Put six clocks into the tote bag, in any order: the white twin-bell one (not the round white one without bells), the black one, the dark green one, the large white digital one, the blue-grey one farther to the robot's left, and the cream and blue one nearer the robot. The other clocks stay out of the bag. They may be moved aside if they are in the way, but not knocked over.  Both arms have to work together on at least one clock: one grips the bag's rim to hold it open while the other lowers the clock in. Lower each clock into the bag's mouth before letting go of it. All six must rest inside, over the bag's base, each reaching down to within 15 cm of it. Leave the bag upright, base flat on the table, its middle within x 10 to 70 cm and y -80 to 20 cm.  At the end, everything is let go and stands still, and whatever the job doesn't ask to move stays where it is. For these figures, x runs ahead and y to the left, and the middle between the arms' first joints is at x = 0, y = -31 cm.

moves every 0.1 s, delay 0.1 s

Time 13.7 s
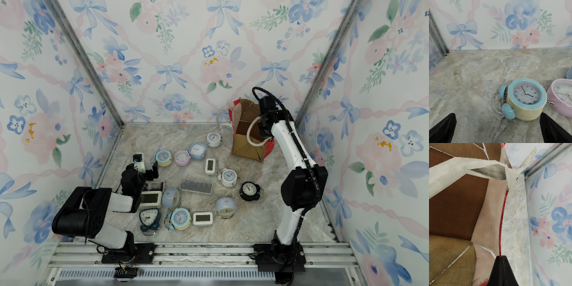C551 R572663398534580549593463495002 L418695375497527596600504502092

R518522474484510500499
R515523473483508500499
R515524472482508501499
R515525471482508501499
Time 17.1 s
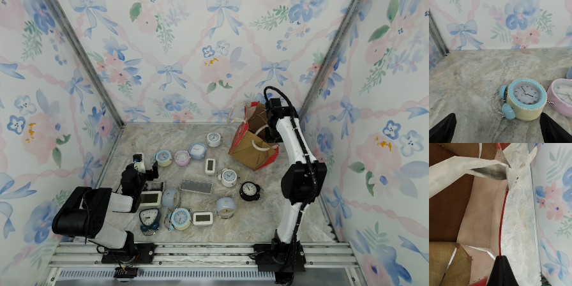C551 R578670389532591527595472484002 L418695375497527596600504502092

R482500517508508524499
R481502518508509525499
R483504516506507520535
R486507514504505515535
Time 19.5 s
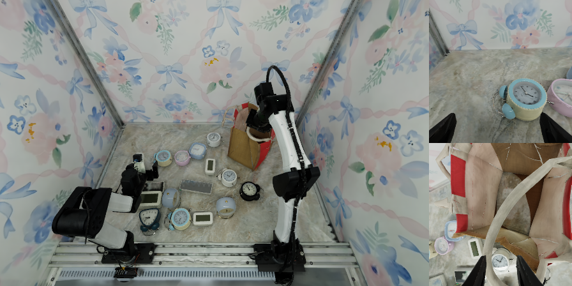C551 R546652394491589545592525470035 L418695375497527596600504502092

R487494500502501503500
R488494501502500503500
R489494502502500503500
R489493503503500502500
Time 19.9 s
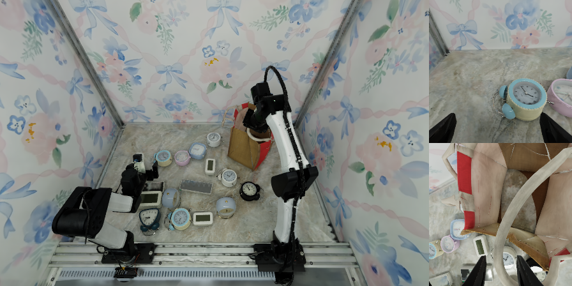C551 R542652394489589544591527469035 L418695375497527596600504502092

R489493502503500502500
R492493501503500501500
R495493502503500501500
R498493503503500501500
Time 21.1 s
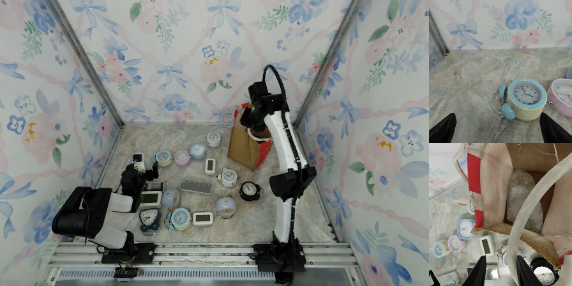C551 R539650394486588546590531469035 L418695375497527596600504502092

hold
R504506500498499498500
R508512498496498497500
R508520501495498496500
R508526503495498496500
R506528506496498497500
R505526509498499498500
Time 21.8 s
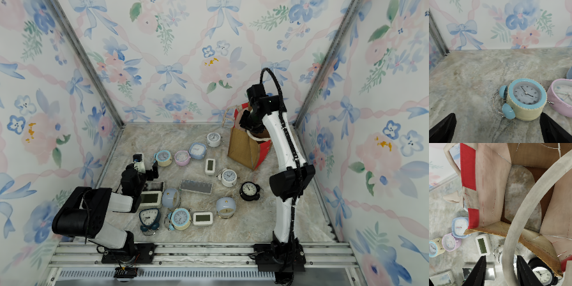C551 R539656394487590542591527470035 L418695375497527596600504502092

R505514508
R506505505
R506499502501500499495
R507500500500500499495
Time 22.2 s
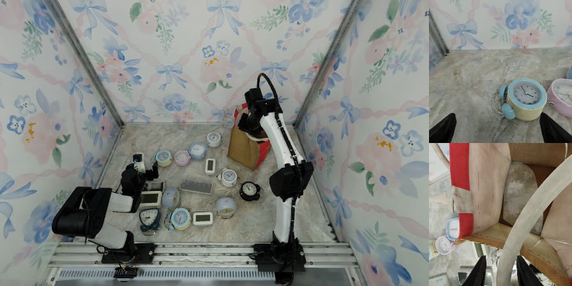C551 R539661396488590541592526470035 L418695375497527596600504502092

R507501498499500499495
R507501498499500499495
R506501498499500499495
R504501498499500499495
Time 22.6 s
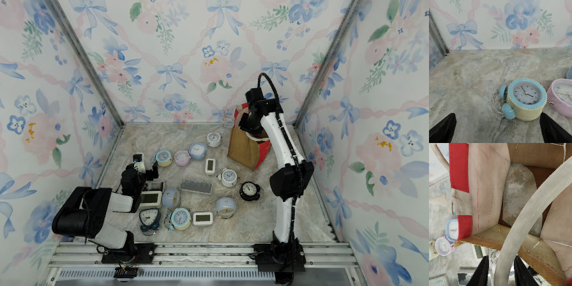C551 R540661397488590541592526470029 L418695375497527596600504502092

R502500497499500500495
R501500497499500500495
R501501497499500500495
R500500497499500500495
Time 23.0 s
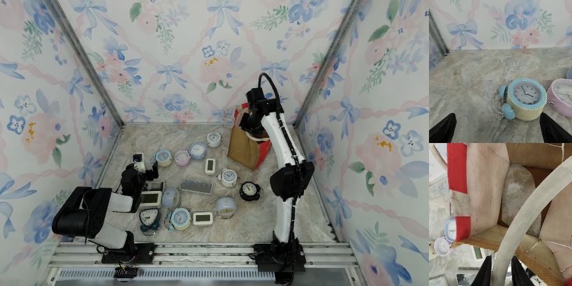C551 R540661397488590541592525470023 L418695375497527596600504502092

R500499498500500500495
R500498499500500500495
R500497499500500500495
R500497499501500500495
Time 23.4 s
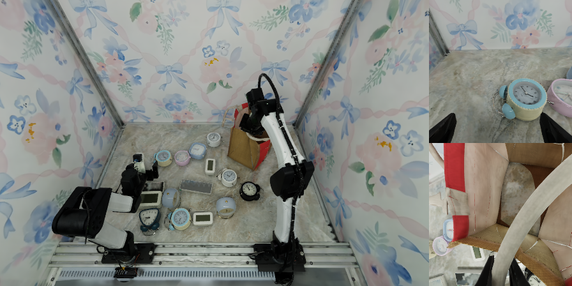C551 R540662396489591540592525470017 L418695375497527596600504502092

R500497499501500500495
R500497500501501501495
R500497500501501501495
R500497500501501501509
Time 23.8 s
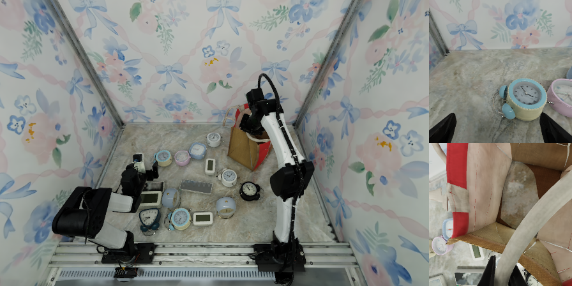C551 R540662396489591540592525471014 L418695375497527596600504502092

R504488496502501500500
R508480493503501500500
R517469489505501499500
R525460486507501499500
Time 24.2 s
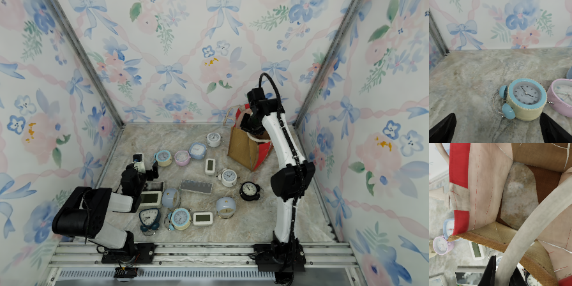C551 R541660396489591541592525470014 L418695375497527596600504502092

R532460485508501498500
R535463485508500497500
R535472486507499495500
R534482487505498494500
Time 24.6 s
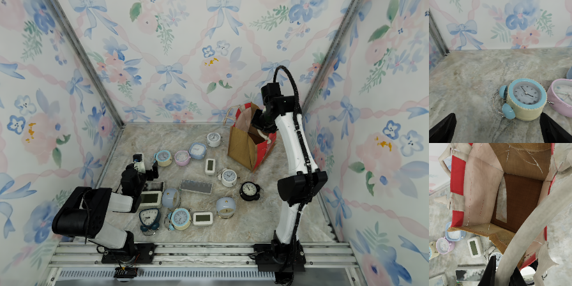C551 R552648391491588547591526468014 L418695375497527596600504502092

R535491487502498493514
R537495488500498493511
R538499488499498493505
R537504486497498493500
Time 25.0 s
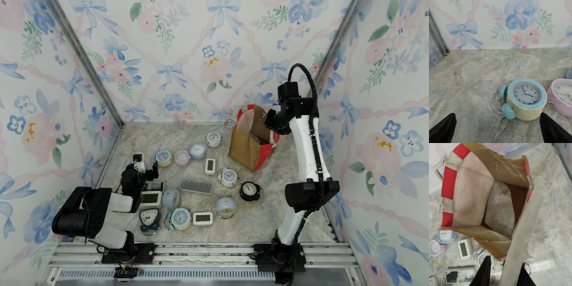C551 R564644386496587550592523468025 L418695375497527596600504502092

R523506490497497495500
R520503491498497495540
R519502492499497495540
R520502491499498495540
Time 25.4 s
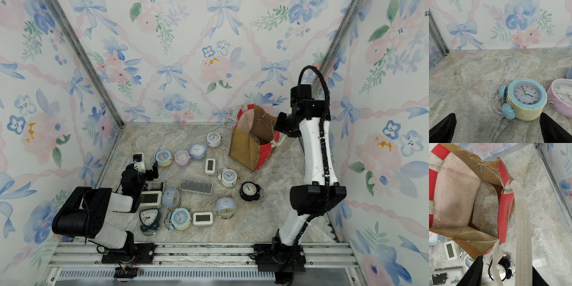C551 R574645382501588548593517467053 L418695375497527596600504502092

R516500495499498496529
R512497497501498497520
R510496498501498497506
R510495498501498497500
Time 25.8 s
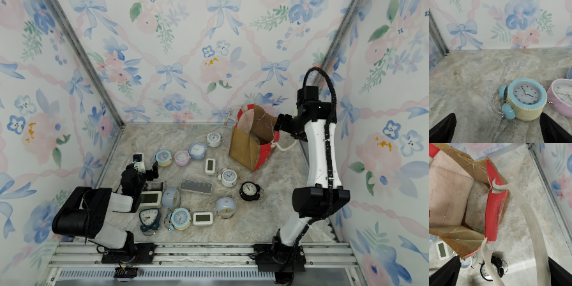C551 R579644380503588547593514467091 L418695375497527596600504502092

R509495498501498497500
R508495498501498498500
R508494498502499498500
R508493497502499498500
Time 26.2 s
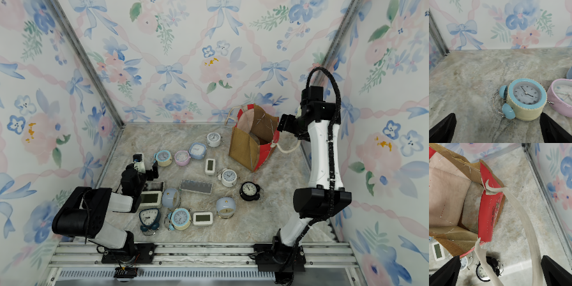C551 R582644379505588548593513467091 L418695375497527596600504502092

R506493498502499498500
R504496499
R502498501
hold
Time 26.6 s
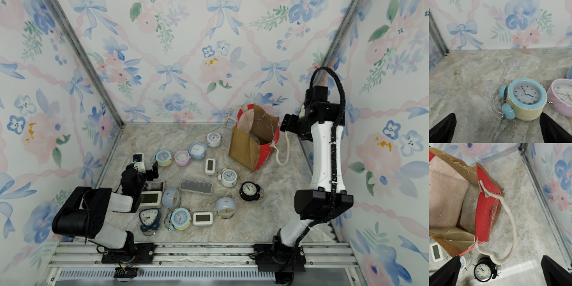C551 R584642378506587549593512466091 L418695375497527596600504502092

hold
hold
hold
hold
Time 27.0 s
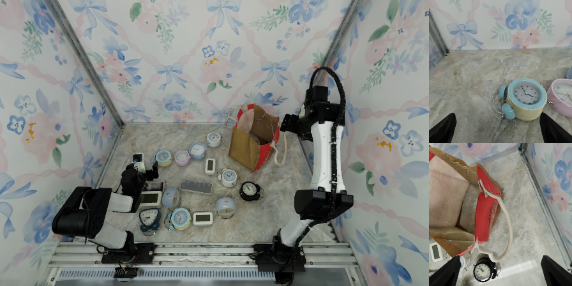C551 R584642378506587549594512467091 L418695375497527596600504502092

hold
hold
hold
hold
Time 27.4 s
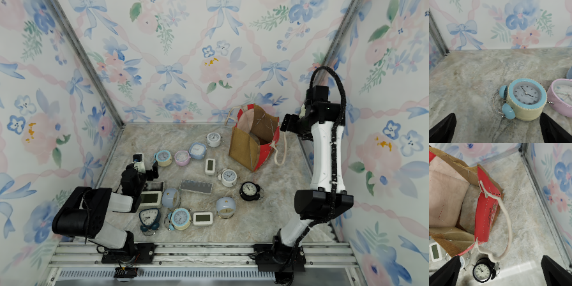C551 R584641378506587550594512468091 L418695375497527596600504502092

R500502501
R500502501
R500502501
R490501500500496499500
R481501498500491498500
R468500496500485497500
R457499493500481496500
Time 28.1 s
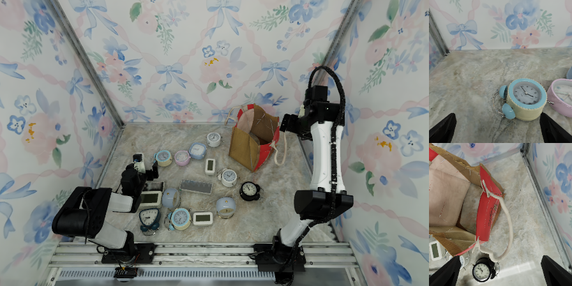C551 R582642378505587550595511471091 L418695375497527596600504502092

R453496492502479496500
R453495491502478495500
R455499491501478495500
R455502492500478495500
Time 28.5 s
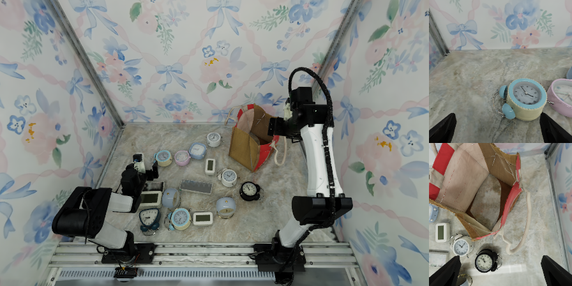C551 R568641375498587550599507492091 L418695375497527596600504502092

R456510492498478494500
R457514492497479494500
R459519492495479494500
R461521492495480494500
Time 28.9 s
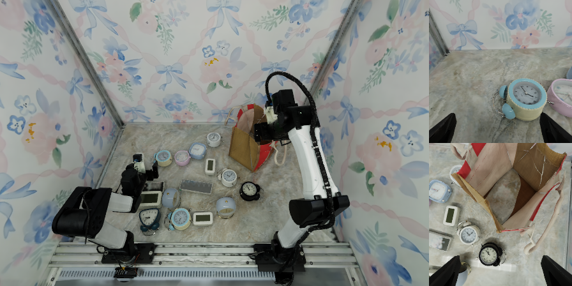C551 R554644373491588546599502516091 L418695375497527596600504502092

R465527494493481493500
R467534495491481493500
R468539497490481492500
R469543497489482492500
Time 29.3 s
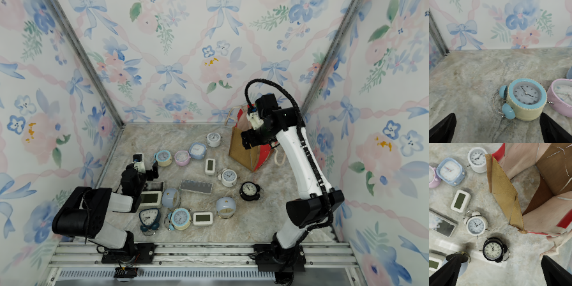C551 R543650370487591538594499535091 L418695375497527596600504502092

R468543496489482492500
R469542496489482492500
R470542496489482492500
R472544495489483492500
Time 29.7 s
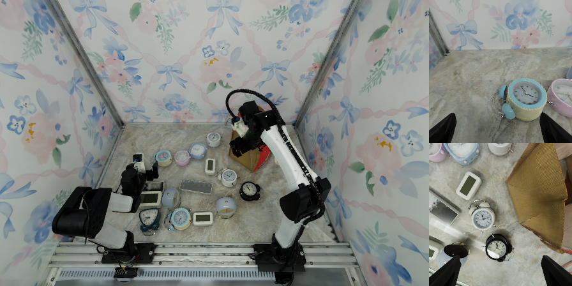C551 R534661369488596526585497552091 L418695375497527596600504502092

R475546494489485492500
R478548493489486493500
R481549494490488493500
R484550495491490494500
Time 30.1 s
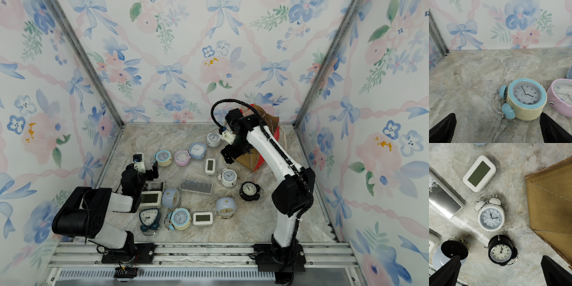C551 R526673367491599514576497565091 L418695375497527596600504502092

R488552496491492495500
R491552496492494495500
R494550497493496496500
R495545497494497496500
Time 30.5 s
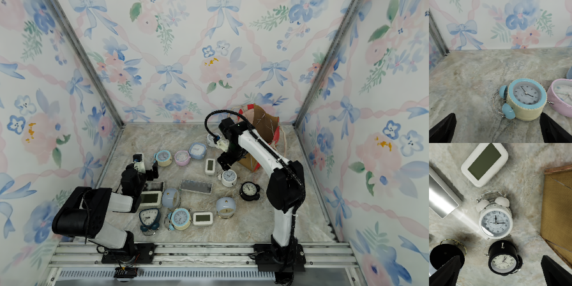C551 R524687367496600506572499570091 L418695375497527596600504502092

R496538497495498497500
R497527497496498497500
R498525495496499497500
R498524494496499497500
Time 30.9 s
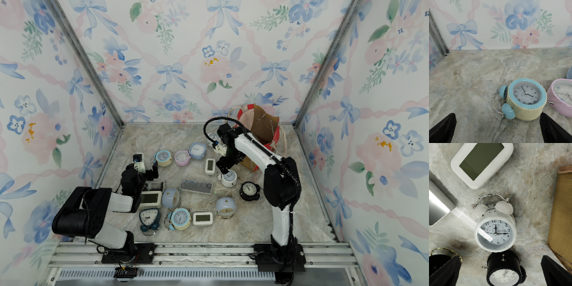C551 R523695368497600503571500570091 L418695375497527596600504502092

R499525492495499497500
R499524492495499497500
R499522492495499497500
R499521491495499497500
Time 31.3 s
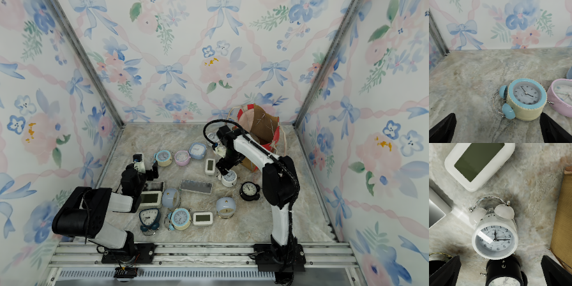C551 R523699368497600503571500570091 L418695375497527596600504502092

R500522491495499497500
R500522490495499497500
R500519490495499497500
R500515491495499497500
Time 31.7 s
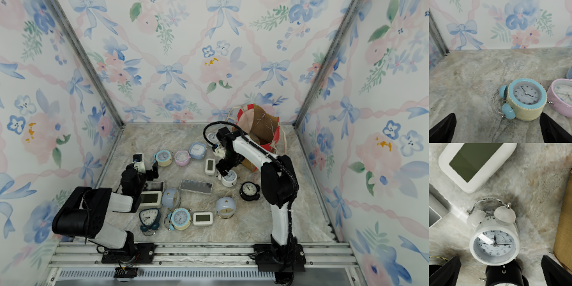C551 R523702368498600502571500570091 L418695375497527596600504502092

R500513491496499497500
R500512491496499497500
R500511491496499497500
R500511490496499497500
R501511491496499497500
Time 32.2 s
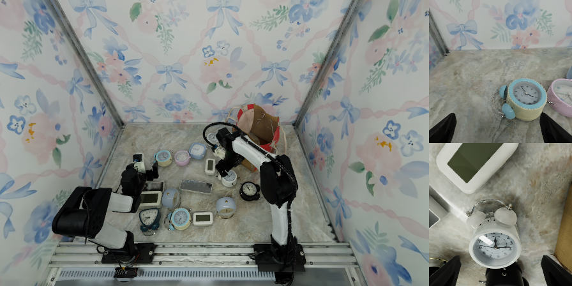C551 R522703368498600501571500571091 L418695375497527596600504502092

R502508493497499498500
R502503497
R502500498
hold
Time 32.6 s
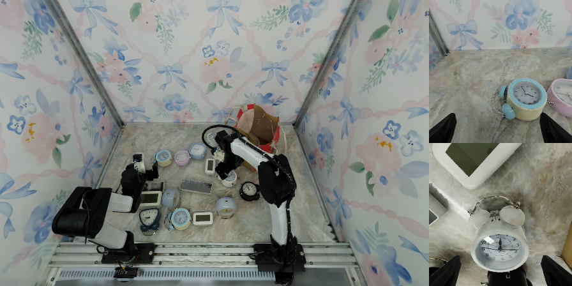C551 R522706366500600498570501571091 L418695375497527596600504502092

hold
R504505495
R508511491
R507517493
R502516502503500502500
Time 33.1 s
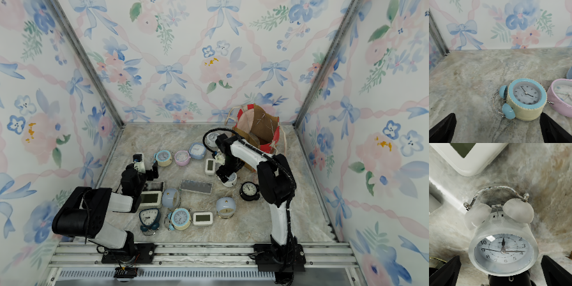C551 R525710362503600494570503571091 L418695375497527596600504502092

R497512510506500504500
R496513512506500504500
R496511510505500503500
R496509510504500503500
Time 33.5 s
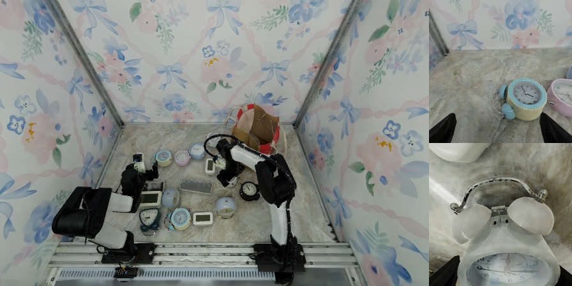C551 R525716361502600494570502571091 L418695375497527596600504502092

R497505509503500502460
R498504507502500502460
R499503504502500501460
R499503504502500501460
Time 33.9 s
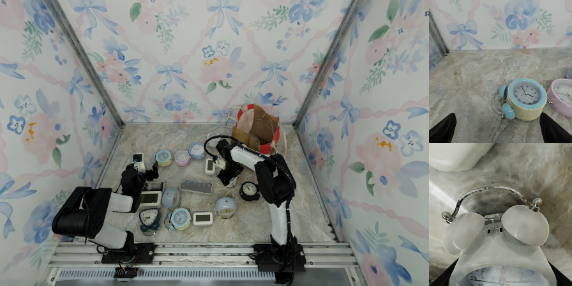C551 R525717362502600497570501571078 L418695375497527596600504502092

R499503504501500501460
R499492504
R499481503
R498460504
R498440505
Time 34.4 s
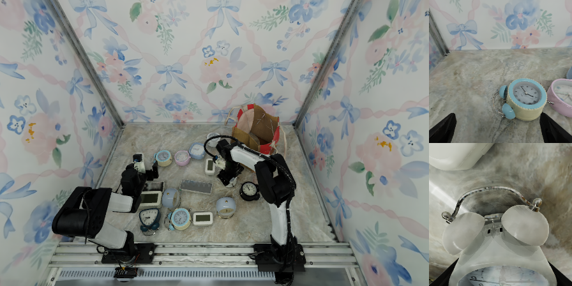C551 R525716362502600496570501571078 L418695375497527596600504502092

R498446504502500502490
R501461499
R504476494
R503480496
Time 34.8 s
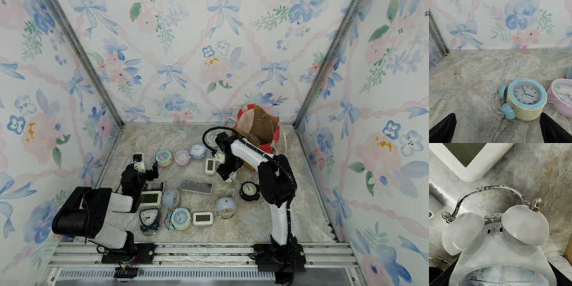C551 R524707364502600496570501571078 L418695375497527596600504502092

R501480499
R500481501503500502490
R499481503504500502490
R498484504504500502490
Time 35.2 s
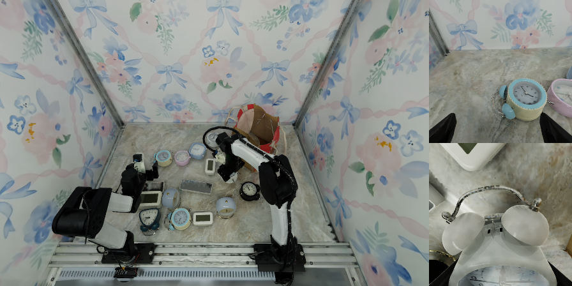C551 R525705363503600495570502571078 L418695375497527596600504502092

R498491504502500502490
R499498501
R500503500
R500504499
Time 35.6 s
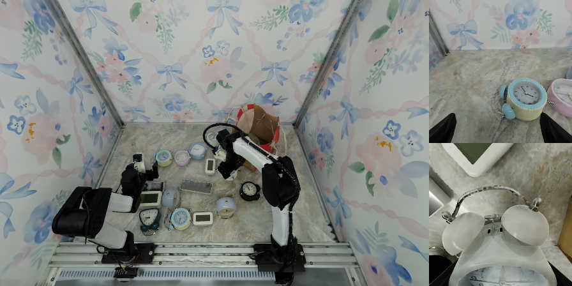C551 R524701364501600498570501571078 L418695375497527596600504502092

R499503500
R499503500
R499503500
R499503500
R499503500
R500503500
R500503500
R500488500502500501490
R500472500504500502490
R500448501508500504490
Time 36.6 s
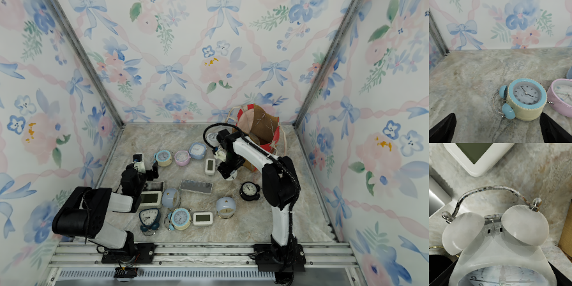C551 R524701363500600498570501572078 L418695375497527596600504502092

R500427502512500506490
R506415508515501507490
R513415512517502506490
R523426520517504505490
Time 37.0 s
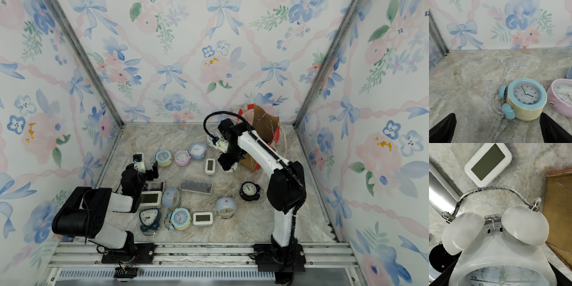C551 R523682367493599510570498571078 L418695375497527596600504502092

R530437526517505504490
R534445533518506503490
R535447540520506503490
R531456539519505502490
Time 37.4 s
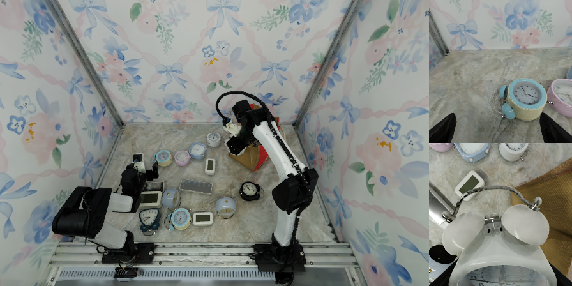C551 R532662377488595527575491565078 L418695375497527596600504502092

R526466538517504501490
R522480538514503499490
R520485541513503499490
R522486545514504499490
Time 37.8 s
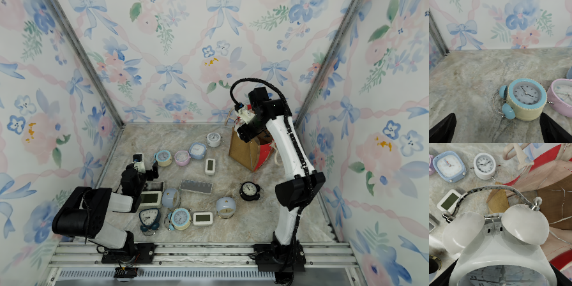C551 R542652386488590541579484559078 L418695375497527596600504502092

R523485547516504500490
R524486548517504500490
R524488549517504499490
R523490551518503499490
